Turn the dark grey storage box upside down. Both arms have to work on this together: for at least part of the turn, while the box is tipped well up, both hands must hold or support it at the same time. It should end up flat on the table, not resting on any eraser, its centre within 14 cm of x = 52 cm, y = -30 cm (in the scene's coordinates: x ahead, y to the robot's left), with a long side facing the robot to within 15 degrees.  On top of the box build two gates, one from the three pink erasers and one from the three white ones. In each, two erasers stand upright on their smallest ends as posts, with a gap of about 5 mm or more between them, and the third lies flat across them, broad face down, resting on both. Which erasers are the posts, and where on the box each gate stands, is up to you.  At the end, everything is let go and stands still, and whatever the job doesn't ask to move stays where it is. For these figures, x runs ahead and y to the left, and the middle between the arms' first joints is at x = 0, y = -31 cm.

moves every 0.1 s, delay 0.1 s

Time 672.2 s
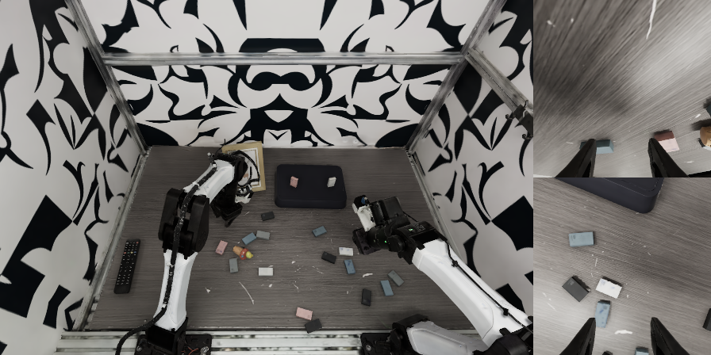C552 R572694340493588547597494525046 L463719370482597481567498426046

R525477517517514508500
R524476517517513507500
R519476517517511506500
R520477516516511506500
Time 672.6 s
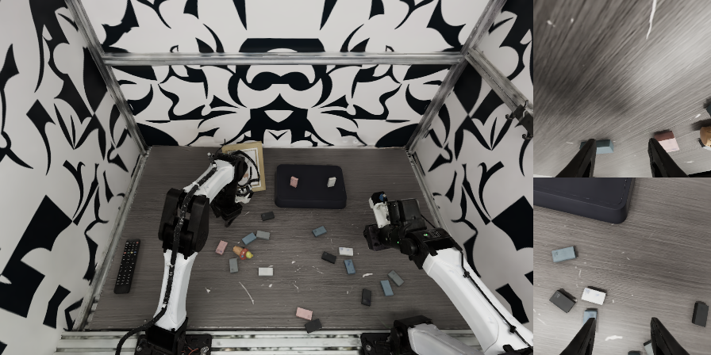C552 R580692342497583555599497510046 L463719370482597481567498426046

R517478515515510505500
R514480513514508505500
R512483511514507504500
R511484509513506503500
